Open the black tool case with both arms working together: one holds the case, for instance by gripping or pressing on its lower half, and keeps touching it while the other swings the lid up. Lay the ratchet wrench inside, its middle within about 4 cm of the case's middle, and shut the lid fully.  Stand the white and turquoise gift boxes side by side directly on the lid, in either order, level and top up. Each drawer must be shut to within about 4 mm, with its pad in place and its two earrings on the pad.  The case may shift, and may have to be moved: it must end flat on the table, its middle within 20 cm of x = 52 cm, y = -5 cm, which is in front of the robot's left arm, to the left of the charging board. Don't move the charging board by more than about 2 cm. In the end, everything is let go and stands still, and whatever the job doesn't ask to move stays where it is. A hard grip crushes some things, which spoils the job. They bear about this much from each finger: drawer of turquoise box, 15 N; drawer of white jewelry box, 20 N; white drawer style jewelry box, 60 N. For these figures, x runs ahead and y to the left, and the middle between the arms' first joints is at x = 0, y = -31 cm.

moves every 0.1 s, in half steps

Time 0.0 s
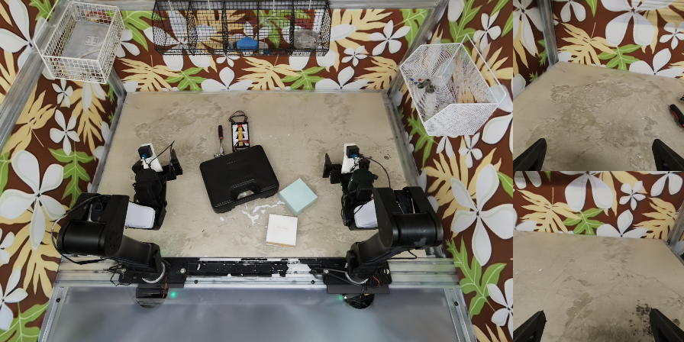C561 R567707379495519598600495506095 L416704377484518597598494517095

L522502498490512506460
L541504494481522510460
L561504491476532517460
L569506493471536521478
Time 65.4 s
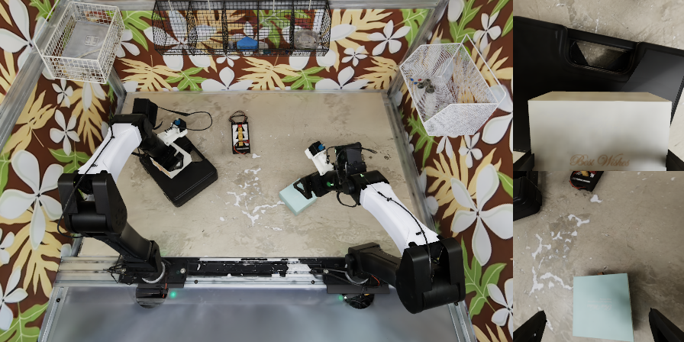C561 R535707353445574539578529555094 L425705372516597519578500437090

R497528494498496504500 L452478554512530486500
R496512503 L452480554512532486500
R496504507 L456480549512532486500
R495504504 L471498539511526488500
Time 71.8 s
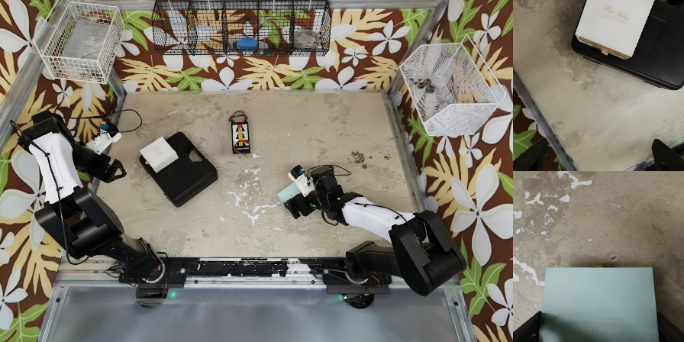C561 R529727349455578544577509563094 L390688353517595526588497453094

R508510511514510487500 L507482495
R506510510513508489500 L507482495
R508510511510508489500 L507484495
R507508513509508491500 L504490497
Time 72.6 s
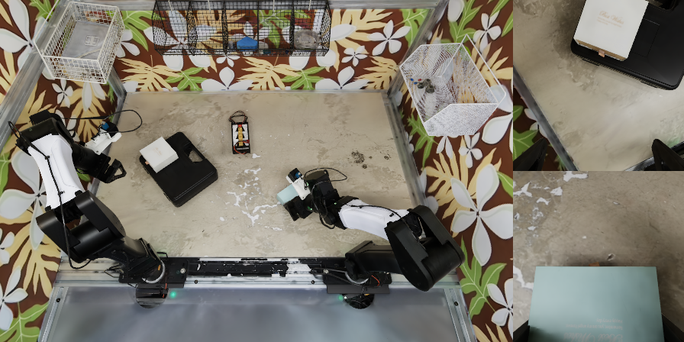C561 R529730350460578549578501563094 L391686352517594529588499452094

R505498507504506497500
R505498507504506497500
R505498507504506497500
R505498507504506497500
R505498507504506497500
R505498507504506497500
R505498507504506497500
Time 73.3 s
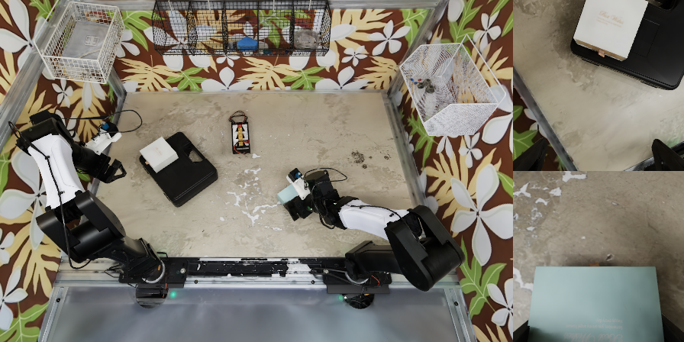C561 R529730350461577549578500562094 L391686352517594529588499452094

R504498505
R503498504
hold
hold
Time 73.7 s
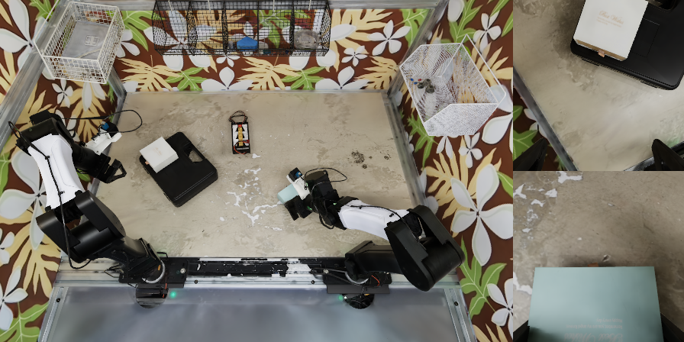C561 R529730350462577551579499561094 L391686352517594529588499452094

hold
hold
R500500500500500500495
R500498500500500500495
R500498500500500500493
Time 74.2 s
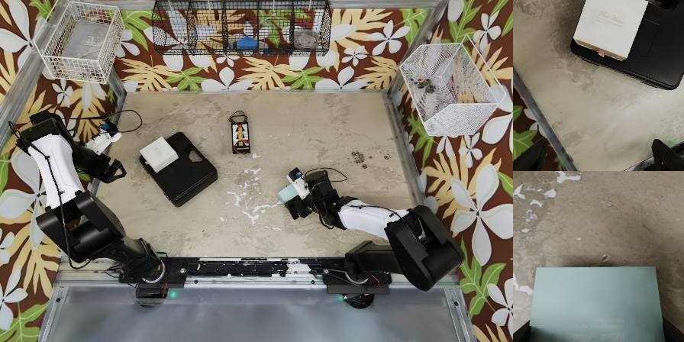C561 R529730351462577551580499561091 L391686352517594529588499452094

R500498500500500500493
R500498500500500500495
R500500500500500500506
R500460500
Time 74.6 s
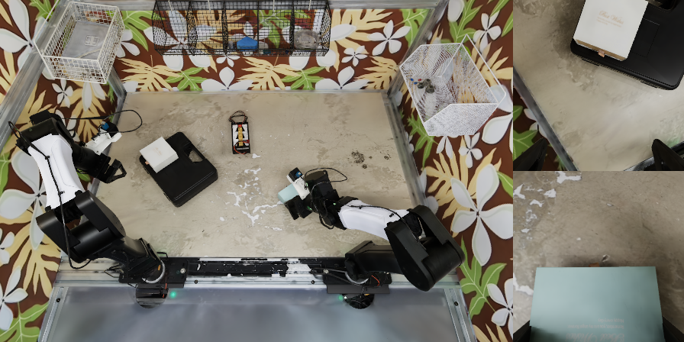C561 R530730350463577551580499561091 L391686352517594529588499452094

R500420500
R497384501
R494364503
R465394498
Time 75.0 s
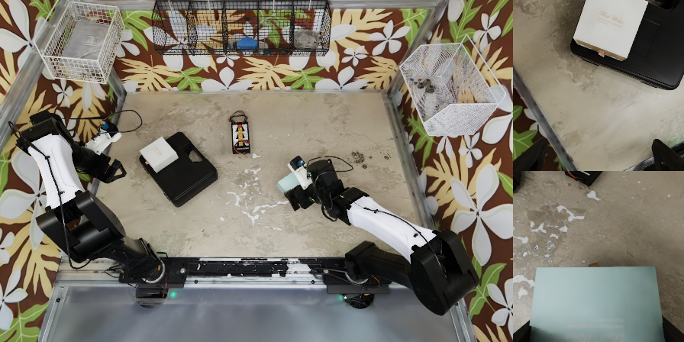C561 R528711353461574555580497560091 L391686352517594529588499452094

R439426491489498494500
R421464491488498494500
R421480500490502497500
R425486511495506497500
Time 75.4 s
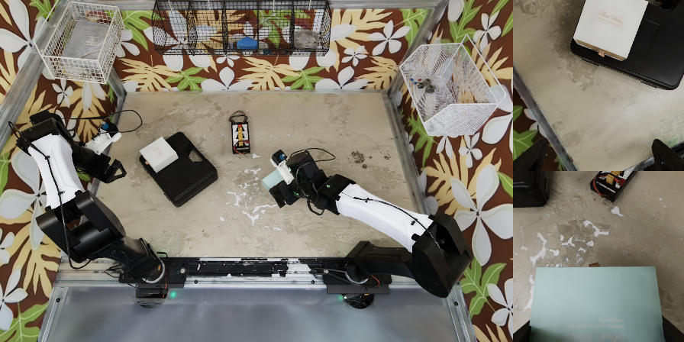C561 R516705351460577549577498564091 L391686352517594529588499452094

R443482515500508500500
R436474519503508504500
R430470522504506505500
R414470523504504505500
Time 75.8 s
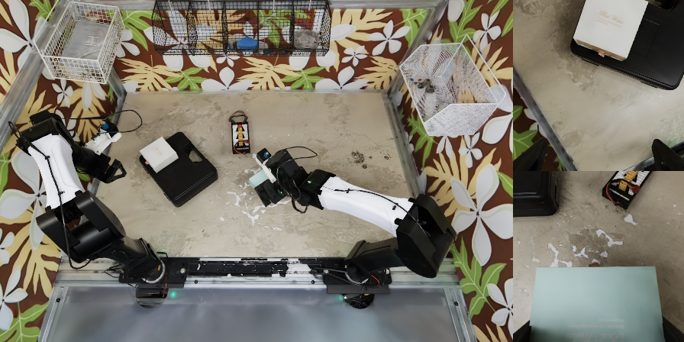C561 R504705352462579548577498564091 L391686352517594529588499452094

R428472521504504505500
R429474520504504505500
R425472522504504505500
R411472524503504504500
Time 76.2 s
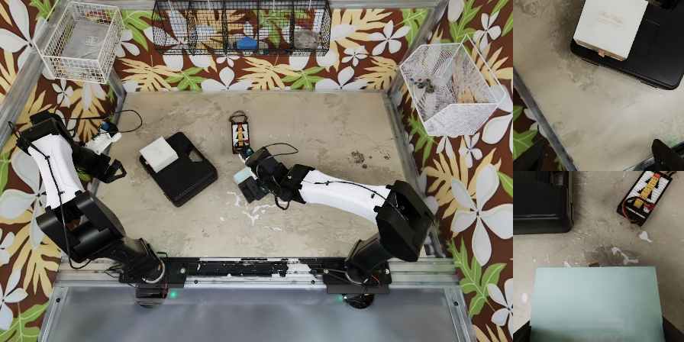C561 R492703354462578549577498564091 L391686352517594529588499452094

R430476518
R433478517
R431482516
R414482518502502501500
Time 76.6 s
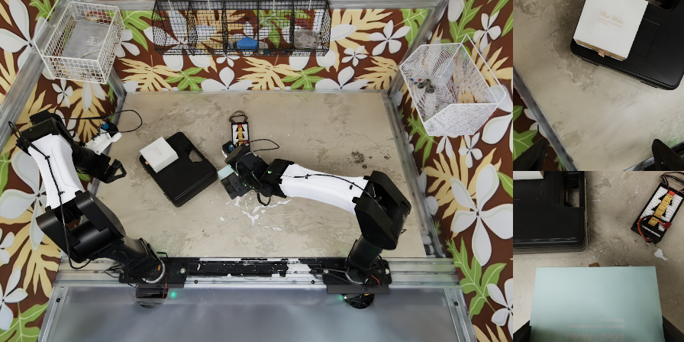C561 R480701356461578549577499563091 L391686352517594529588499452094

R432484514
R434484513
R434484515
R416482519500500500500
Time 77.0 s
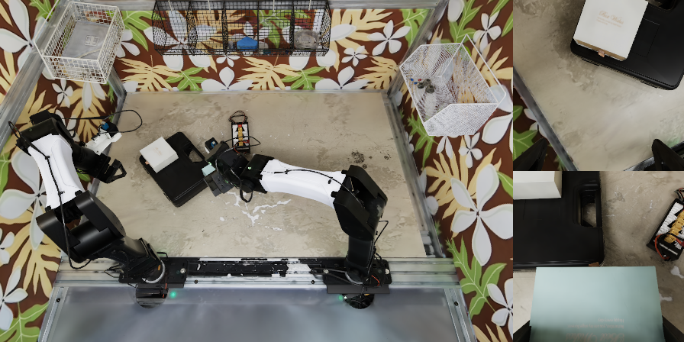C561 R468700358460578549577499564091 L391686352517594529588499452094

R433486512
R435488512
R435490512
R417488516
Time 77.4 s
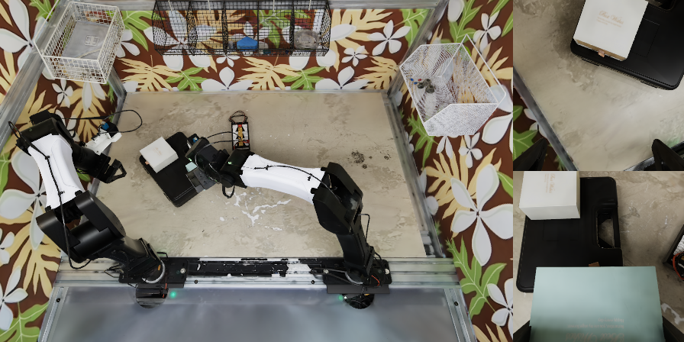C561 R455698360459577549576500565091 L391686352517594529588499452094

R436494510
R440498507500500496500
R439498509
R422496516500500496500
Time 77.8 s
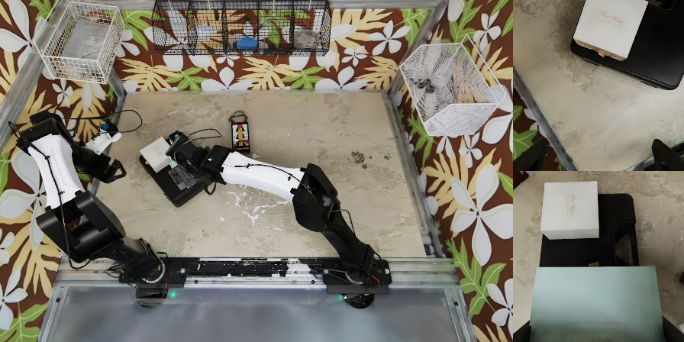C561 R443697362458577549576500565091 L391686352517594529588499452094

R443500511
R453524503499498493500
R457544500498498490500
R456542502499498493500
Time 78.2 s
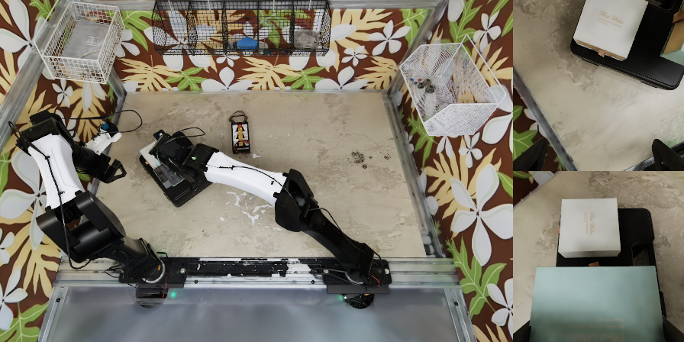C561 R432699363457576549575500566091 L391686352517594529588499452094

R470556502498500495500
R491560500497500492500
R496546503
R492544507
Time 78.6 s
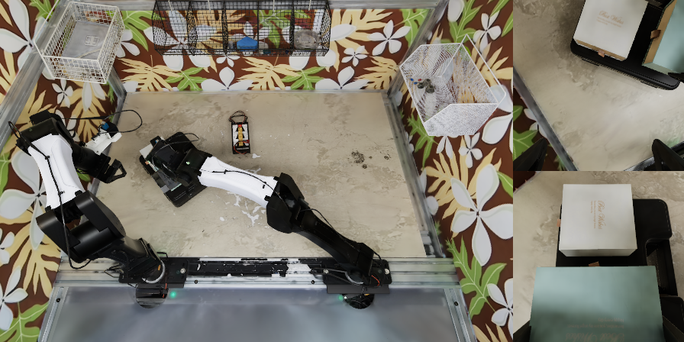C561 R430705363459578547575499567091 L391686352517594529588499452094

R491546509
R491548509
R491544509
R490530511
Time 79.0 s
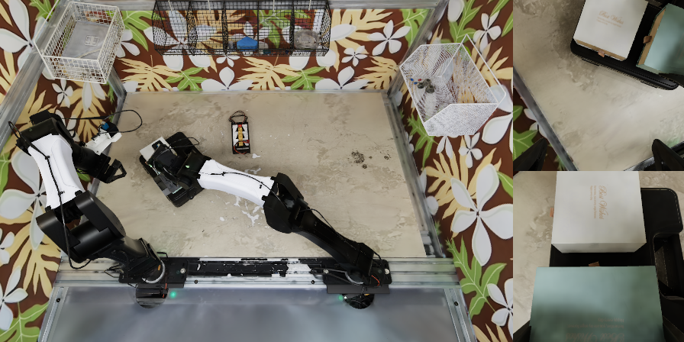C561 R429711363460579547574498567091 L391686352517594529588499452094

R490526511
R493528510
R495532509
R496534507
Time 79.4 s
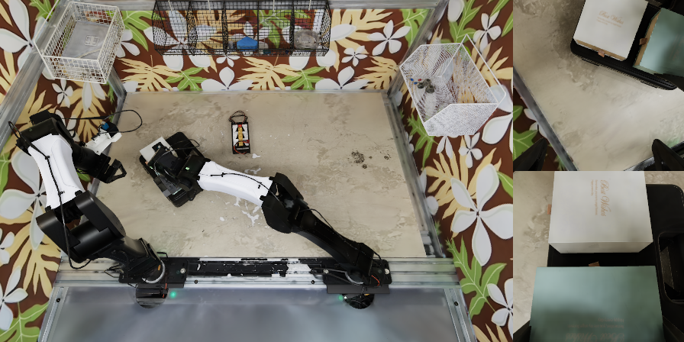C561 R429713363460579547574498567091 L391686352517594529588499452094

R496524507
R495516509
R496514507
R499514506
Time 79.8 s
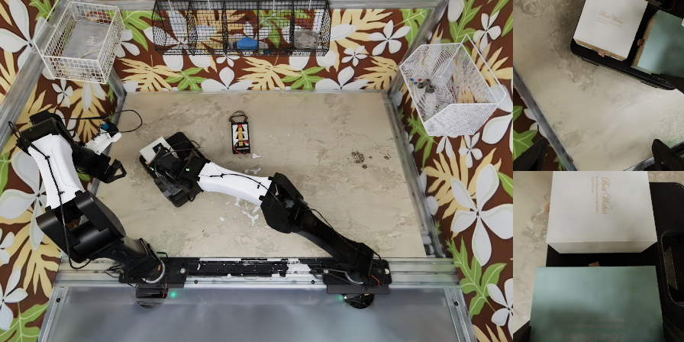C561 R428714363459578547575499567091 L391686352517594529588499452094

R499514506
R499514506
R499514506
R499512506
R499514506
R499514506
R499514506
R499514506
R499512506
R499512506
R500512504
R503512504
